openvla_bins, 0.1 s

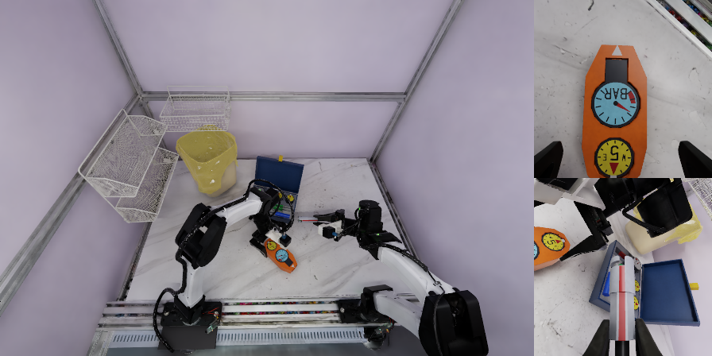R 186 156 818, -84 -10 53, 4 -99 -13, 20. L 27 264 859, 34 84 42, -70 52 -48, 93. Camera 901, 2 -64 -77

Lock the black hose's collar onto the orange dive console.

128 128 128 128 128 128 0 128 129 129 128 128 128 255
